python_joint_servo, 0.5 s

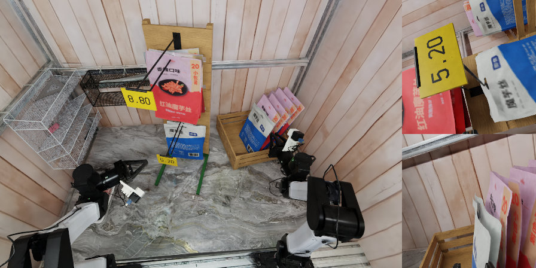R joints -15 92 28 71 -23 18, 420 -355 227, 99 12 11, 15 -95 -27, 19. L joints 6 77 29 52 70 107, 313 175 255, 43 -90 2, 33 14 -93, 2. Camera -94 -9 858, 66 -4 -75, -8 -100 -1
right.servo_j([-0.268, 1.600, 0.490, 1.236, -0.395, 0.316])
right.gripper.move(0.019)
left.servo_j([0.097, 1.337, 0.499, 0.913, 1.215, 1.864])
left.gripper.move(0.002)

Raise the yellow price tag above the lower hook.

right.servo_j([-0.269, 1.669, 0.543, 1.188, -0.390, 0.319])
